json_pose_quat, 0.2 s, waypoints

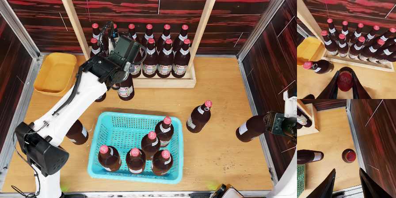R 245 -470 258, 55 -12 -83, -20 -98 1, 56. L 475 73 288, 76 11 -64, 18 -98 5, 29. Camera -7 -12 867, 48 -4 -88, -1 -100 3
{"right": {"position": [0.245, -0.470, 0.258], "rotation": [0.036, 0.951, -0.092, 0.293], "gripper": 0.056}, "left": {"position": [0.475, 0.073, 0.288], "rotation": [0.015, -0.900, -0.092, -0.426], "gripper": 0.029}}

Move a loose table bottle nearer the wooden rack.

{"right": {"position": [0.249, -0.477, 0.266], "rotation": [0.038, 0.946, -0.114, 0.300]}, "left": {"position": [0.482, 0.103, 0.300], "rotation": [0.082, -0.870, -0.144, -0.464], "gripper": 0.000}}
